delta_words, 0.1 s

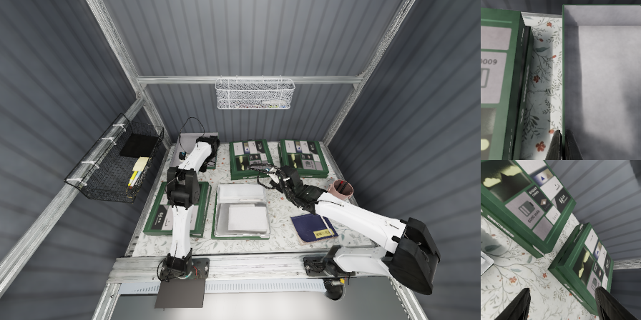R 186 600 404, -2 52 86, 61 -67 42, 61. L -261 687 501, -62 78 8, 0 -10 100, 2. Camera 798, 0 78 63, 100 1 0

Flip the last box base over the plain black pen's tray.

R left 51 up 32 near 36 tipaway 17 ccw 11 tipright 12 open 1 L right 28 up 63 tipaway 3 cw 13 tipleft 2 close 2
